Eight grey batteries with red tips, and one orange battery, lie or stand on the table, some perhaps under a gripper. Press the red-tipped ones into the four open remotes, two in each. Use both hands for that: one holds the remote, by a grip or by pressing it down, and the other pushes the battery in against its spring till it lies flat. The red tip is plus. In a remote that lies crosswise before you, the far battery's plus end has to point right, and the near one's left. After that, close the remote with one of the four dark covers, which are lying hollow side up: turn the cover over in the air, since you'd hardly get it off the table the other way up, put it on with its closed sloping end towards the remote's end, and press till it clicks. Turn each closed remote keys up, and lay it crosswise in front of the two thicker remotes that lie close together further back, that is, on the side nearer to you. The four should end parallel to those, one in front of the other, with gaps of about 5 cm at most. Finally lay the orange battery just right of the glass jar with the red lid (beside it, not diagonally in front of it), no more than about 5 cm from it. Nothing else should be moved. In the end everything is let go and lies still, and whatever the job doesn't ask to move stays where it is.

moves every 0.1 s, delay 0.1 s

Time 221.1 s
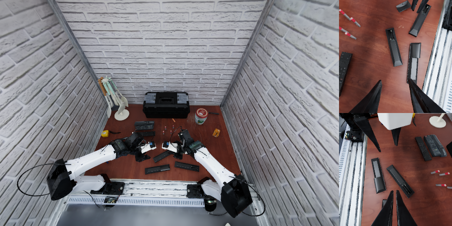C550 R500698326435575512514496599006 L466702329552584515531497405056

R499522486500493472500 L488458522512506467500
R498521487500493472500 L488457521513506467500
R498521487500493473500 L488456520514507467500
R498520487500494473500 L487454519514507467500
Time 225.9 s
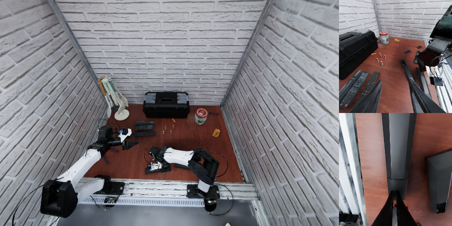C550 R494728311499600499485501599006 L450680345591532527530497405056

R516517492496501492500
R507510496498501496500
R500502500499501500500
R493494504501501503500
R493489504501501503500
R494483504501501503500
R494480503501501503540
R493477504501501503540
R493480504502501504535
R493484504502501504514
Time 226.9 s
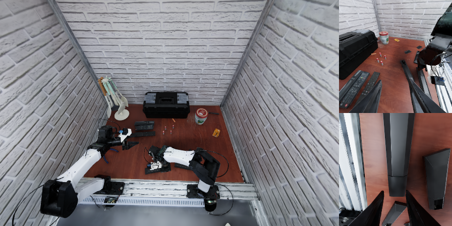C550 R494725311499600498485502599048 L450680345591532527530497405056

R495488503501501503507
R494490503501501503500
R494490503501501503500
R493490504502501504500
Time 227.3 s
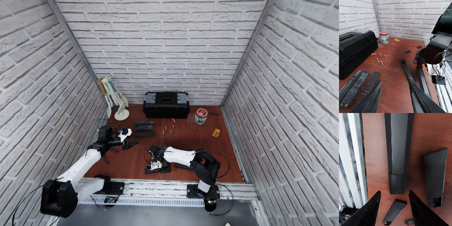C550 R494724311500600498485502599059 L450680345591532527530497405056

R493491504502501504500
R495493503501501503500
R497496502
hold
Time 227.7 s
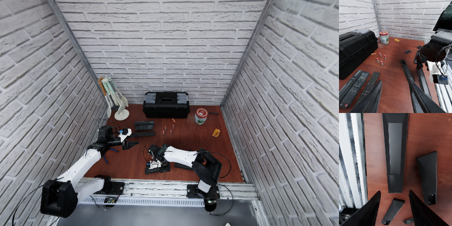C550 R493722312497600500485500599059 L450680345591532527530497405056

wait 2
R495503499
R489505498
R484511498
R481517496
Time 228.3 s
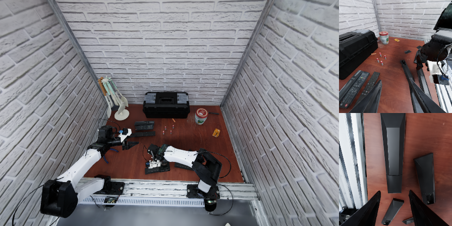C550 R491721312496600500486499599059 L450680345591532527530497405056

R487519497
R491516499
R494516501
R495519500
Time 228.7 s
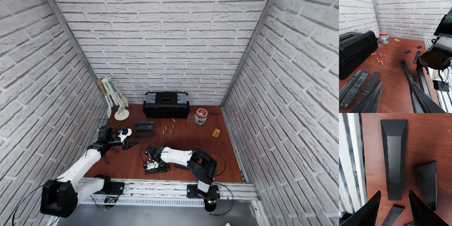C550 R488724312496600500486499599059 L450680345591532527530497405056

R497519499
R500521497
R502521496
R502519496
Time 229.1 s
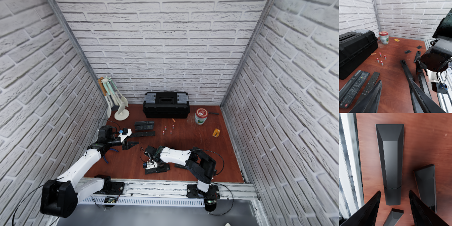C550 R487726312495600501486498599059 L450680345591532527530497405056

R502518496
R502517496
R503517496
R503518495498499498500
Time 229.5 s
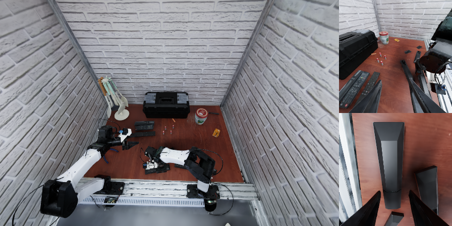C550 R486728312494600501486498599059 L450680345591532527530497405056

R503516496498499498500
R503514496498499498500
R503513496498499497500
R504513495498499497500
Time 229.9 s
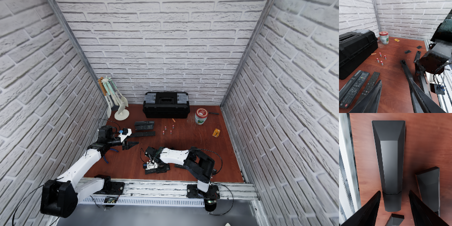C550 R486729312494600501486498599059 L450680345591532527530497405056

R504513495498499497471
R503510496499499498471
R502506497500499499484
R501505498500500499490
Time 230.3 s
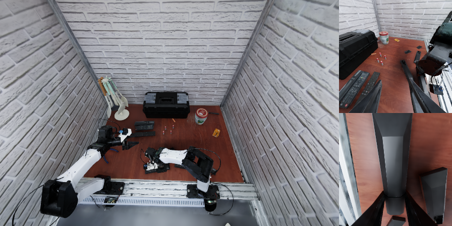C550 R487731312496600500486500599040 L450680345591532527530497405056

R501505498500500499490
R502505498500500499490
R502502498
R502499497
R502499497
R501499498
R502499498
R502499499
R502499499
R502499499
R502499499
R502499499
R502499500
R502499500
R502499500
R502499500
R502499500
R502497500
R502494500
R502486500
R502478500
R500465502499501503490
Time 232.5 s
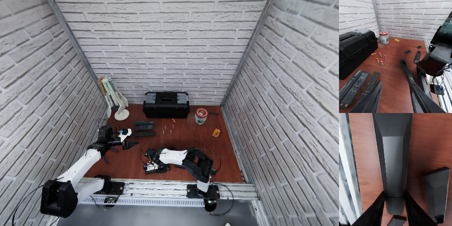C550 R488730311498600499486501599040 L450680345591532527530497405056

R494453506499502509490
R489452510499505518490
R489456512497507524490
R490464512495508526490
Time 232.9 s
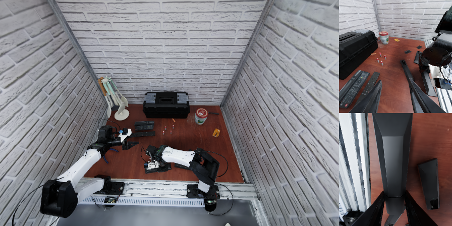C550 R489720311492600497489502599040 L450680345591532527530497405056

R490471510493507527490
R486472509494506529490
R483470510495506532490
R481467512496506533490
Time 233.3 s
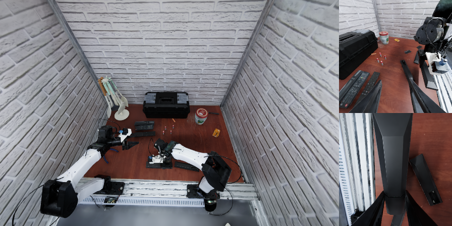C550 R492714312473596490500510600040 L450680345591532527530497405056

R480464513496506534490
R480463514497506534490
R481462514497506535490
R481460514497507535490
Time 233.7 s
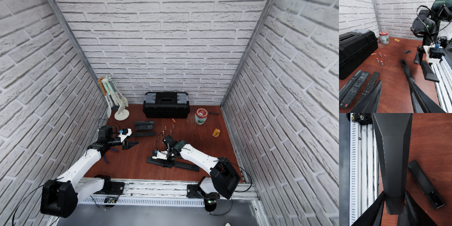C550 R491709314450586488506518598040 L450680345591532527530497405056

R481458515497507535490
R482456516498507535490 L504498497498501498514
R483455516499507535490 L507495495495502496514
R484454516499507535490 L515489489490505492508
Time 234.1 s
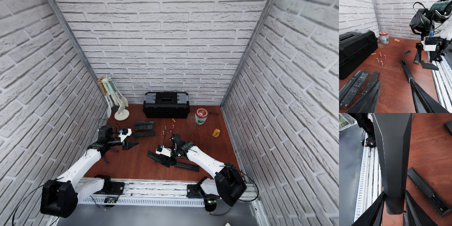C550 R491703316430570488512528595040 L450680345591532527530496405065

R485452516499507536490 L522484485486508488500
R486450517500507536490 L528479480483511484500
R488448518501507536490 L529476480481512483500
R489446518502507535490 L528477479479512482500
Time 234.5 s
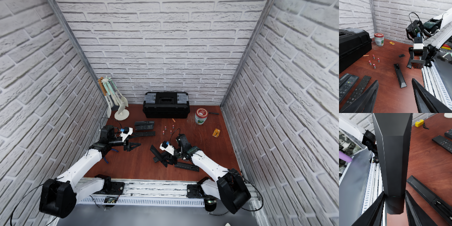C550 R490698318413550493515540590040 L455676341595525519524481405070

R490443519503507535490 L528479478478512482500
R492441518504507535490 L528481477478512483500
R494439518505507535490 L528481478478512483500
R495437518506508535490 L528482483483510486500
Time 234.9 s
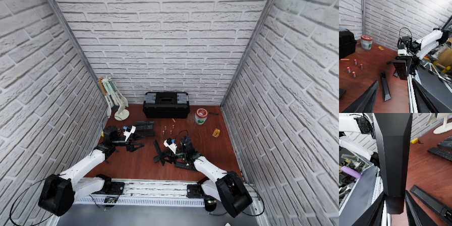C550 R488693321404527500514552584040 L464671336599511504509459409070

R495439517507508534490 L526485487488507489500
R497444514509507528490 L518488491494504493500
R494447512511506524490 L511493496497501495500
R491449510513506520490 L507498500498499497500
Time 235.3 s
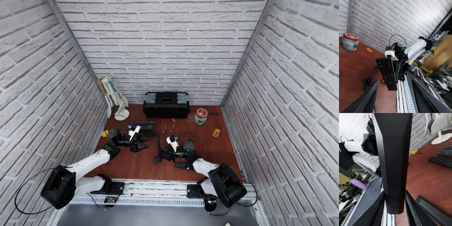C550 R487687324400508506509561579040 L471666332600502494496449414070

R489454508513505516490 L506502500
R490461508512505514490 L506504500
R493466510512505512490 L505504500
R493468511512505510490 L504505500
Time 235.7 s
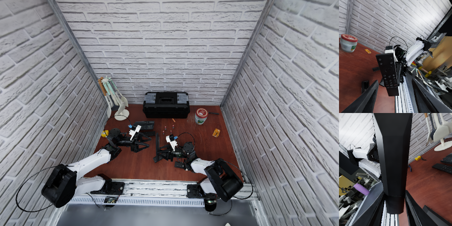C550 R483682324400499508505561579040 L472665332600500494494448415070

R492468510512504509490 L503505500
R491467510513504509490 L502504500
R493469510512504509490 L502505500
R496471510512504508490 L502505500
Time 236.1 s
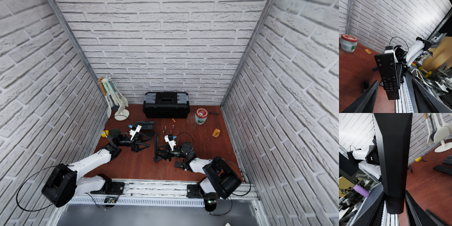C550 R481682324400498508505561579040 L473665332600499494495448415070

R498471509512504508490 L501505499
R499470509512503508490 L500504499
R499471508512503508490 L500502500
R499471508512503508490
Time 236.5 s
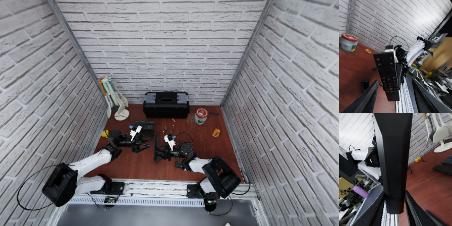C550 R480681325400497509506561579040 L473666332600499495495447415070

R500474506511503508490
R500480504509502506490
R501487501506501504490
R500492501504500502490
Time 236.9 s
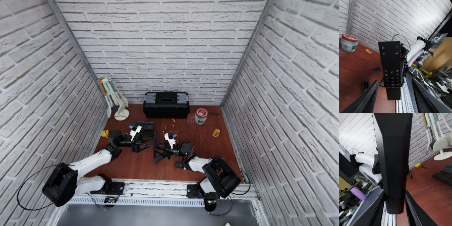C550 R480676327401491511504555583040 L473666332600499495495447415070

R501497500
hold
hold
hold
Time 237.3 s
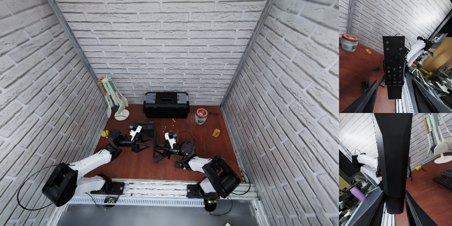C550 R480674327401489511503553585040 L473666332600499495495447415070

R500502499
R500502499
R500502499
R500502499
R500502499
R499502499
R500502499
L506501500
L510501500
L513500500
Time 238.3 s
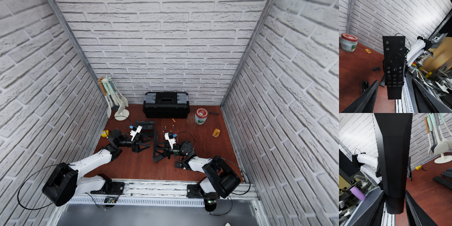C550 R480674326401490510503553585040 L474667332600500494495447416070

L511497503
L510494504503498499500
L510492505504498498500
L508489505505498498500
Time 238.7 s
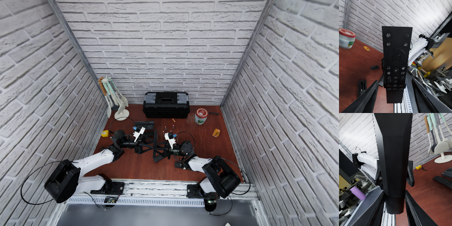C550 R480675326401490510503553585040 L477670331600501493495444417070

L508488506505498498500
L508486506506498497500
L506487505505499498500
L504489505505499498500
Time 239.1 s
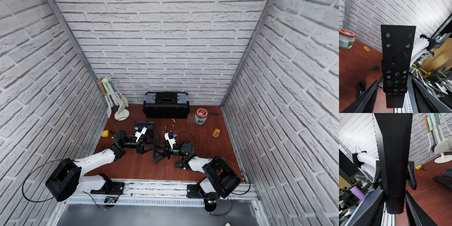C550 R480675326401490510503553585040 L480670331600502494496444417070

L502488505505499498500
L502489505505499498500
L502489504505499498460
L502489504505499498460
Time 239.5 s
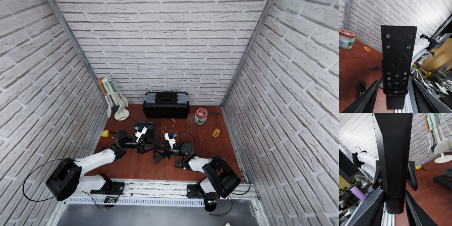C550 R480675326401490510503553585040 L480669331600501494496444417061

L501491503504499498478
L501492503503499498490
L501493503503499498490
L501493503503499498490
L500493502503499498490
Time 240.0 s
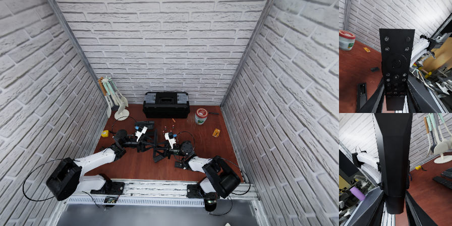C550 R480674327401490511504553585040 L480668332600501494496445416041

L500494502503499498490
L500494502503499498490
L500494502503499498490
L500494502503499498490
L500494502503499498490
L500495502
L500495501
L500495501
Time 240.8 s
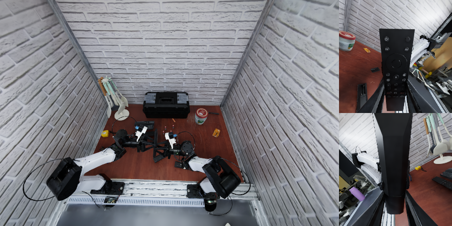C550 R480674327401489511504552585040 L481668332600501494496446416041

L499495501
R499502500 L499496501
R499502500 L499496501
R499503499 L500497500
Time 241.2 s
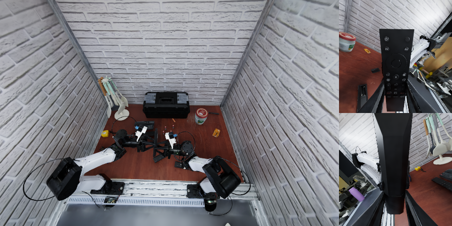C550 R480674327401489512504552586040 L481668332600500495496447415041

R499503499 L500497499
R499503499 L500498499
R499503499 L499498500
R499504499 L499498500
R499504499 L500498499
R499504499 L500498498
R499504499
R499504499
R499504499
R499504499498499499526
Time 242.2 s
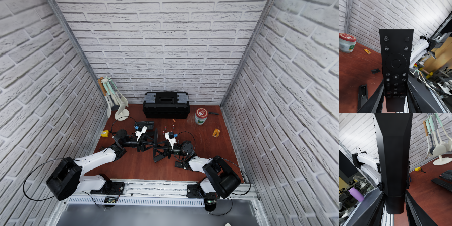C550 R480673327401488512504551586040 L481667332600500495496447415041

R499504499498499499526
R500502500499500500518
R502494503503503502500 L500516497493502505490
R502490504505503503500 L500525498489502507490
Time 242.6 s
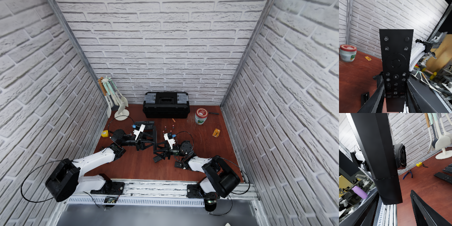C550 R480677326401493509503556583065 L480661332600494496494457410041

R502490504505503503500 L501525498489502507490
R510491503505503503500 L493524499490502507490
R518493502505503503500 L484522499491501506490
R528501507505504501500 L475521502494502508490
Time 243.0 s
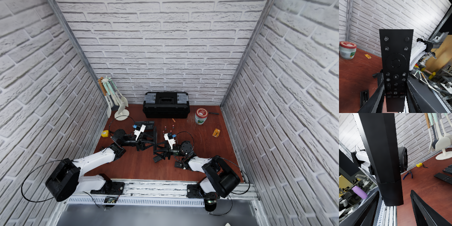C550 R481677326401492509503555583065 L480663333600497496495453412041

R534505512506503499500 L469519502497503510490
R526504509506501499500 L476513499499504508490
R519509514506500497500 L485515498500506511490
R514517520507500495500 L491517500501507514490
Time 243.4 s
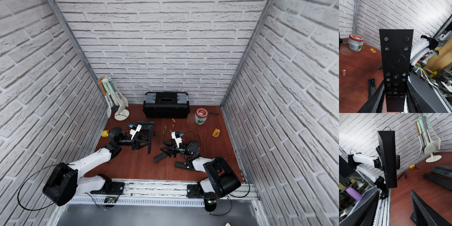C550 R490678331402492516510553584065 L472669336600505498501450413041

R514522528508501493500 L492519504502508516490
R515519534511502493476 L490526506502507518490
R514516534513502493476 L489534503499507520490
R514519534512502492487 L488535500498507520490
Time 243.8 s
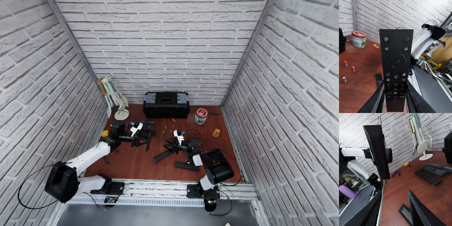C550 R495686340402498519516549586048 L470671340598519495504457410041

R514523534511502491500 L487533500499506520490
R515524535510502491500 L486531501500505520490
R515526535509503491500 L486530501500505520490
R516527535508503491500 L486529502500505520490
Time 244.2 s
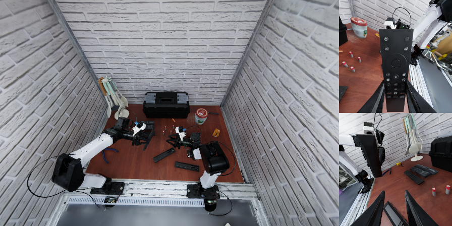C550 R499692351403503524523539589042 L468679343592537492508461408041

R516528535508503491500 L486528503500505520490
R516527536508503491500 L485527503500505520490
R516528536508503491500 L485526503500504520490
R516528535508503491500 L485525503500504520490
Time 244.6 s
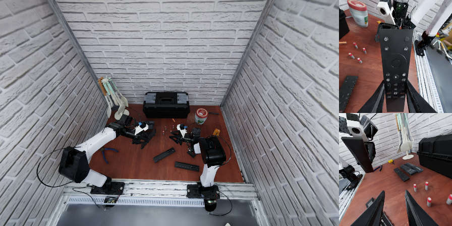C550 R504700363405509529531530590042 L466687347583554491511468406041

R517528535507504491500 L485525503499504519490
R518529536507504490500 L486525503499504519490
R518529537507505490500 L486525503499504520490
R518529538507505490500 L486524502499504520490
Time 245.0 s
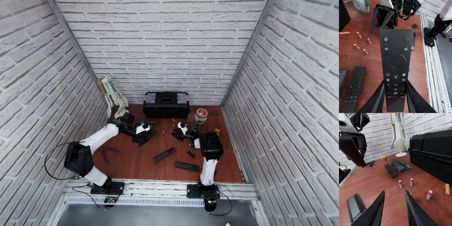C550 R508708374407515534536520591042 L463693352572569493514475404041

R518531538506506491500 L487524502499505520490
R518531538506506491500 L487524502499505520490
R518530537506506491500 L487524502499504520490
R509526534505505492500 L485527503500504522490
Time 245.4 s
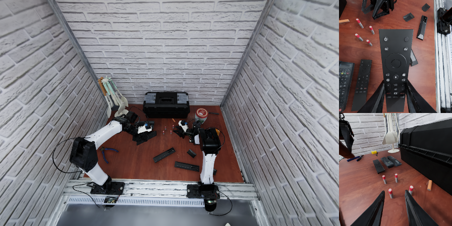C550 R512716385410520540542510590042 L460700356558581494515482403041

R501523532504504493500 L483530505500505525490
R495518523502502496500 L481532508501505528490
R492514515500501497500 L480534509501505529490
R488510509 L479535508502504529490
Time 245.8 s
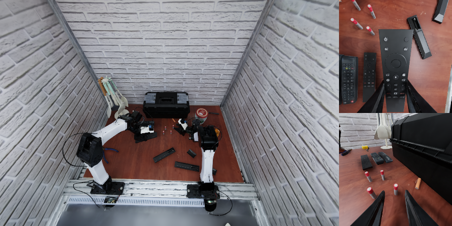C550 R513722394414523545547504588042 L458709361539592497514491401040

R487508508 L479534506501504527490
R490507508 L481527502500503521490
R493508507 L485524500499502515490
R495507506 L489520498498501510490
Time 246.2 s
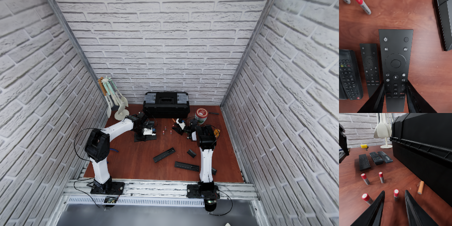C550 R510723396414524544546502589042 L454719365517599500511498401040

R496506505 L492520495497501507490
R496506504 L494521492496501506490
R496506504 L494520489495501506490
R496505504 L494519487494501505490
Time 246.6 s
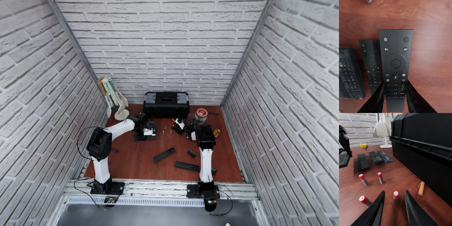C550 R509724397414524545546502589042 L453722368512599504511502401040

R497504504 L494519486494500505490
R498504503 L494519485494500504490
R498504503 L494519485493500504490
R498504503 L494517485493500504490
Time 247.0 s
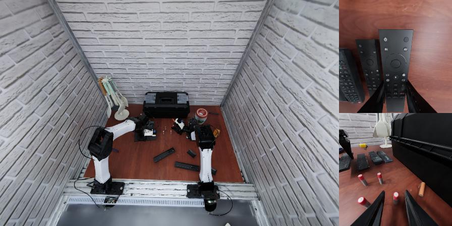C550 R508724397414524545547502589042 L453725368511599505511503401040

R498504503 L494514485493500504490
R499504502 L494512484493500504490
R499503500 L494510484493500504490
R500502500 L494510483493500504490
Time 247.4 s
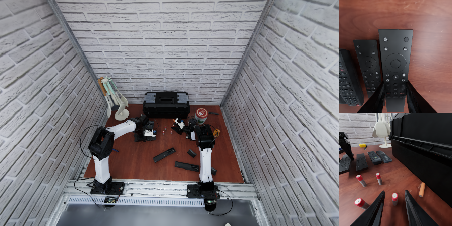C550 R508724398414524545547502588042 L453726368511599505511504401040

L494510483493500504490
L494510483492500504490
L494509485493500503490
L495506489495500502490
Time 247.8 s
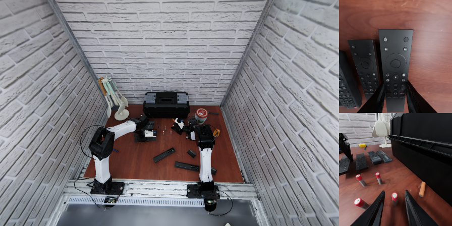C550 R508725398414524544547503588042 L453728367510599503510502401040

L496503492496500501490
L498500496
L500499498
hold
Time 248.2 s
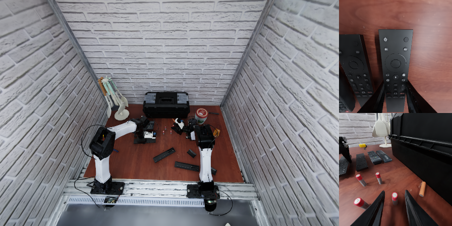C550 R508725398414525544547503588042 L452729364508600499510498401040

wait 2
L501499501
L501499501
L501499501
L501499501
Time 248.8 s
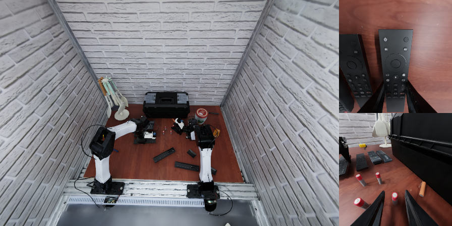C550 R508725398414525544547503588042 L452729364508600498510498401040

hold
L501499502
R500500500501500500460
R500500500501500500460
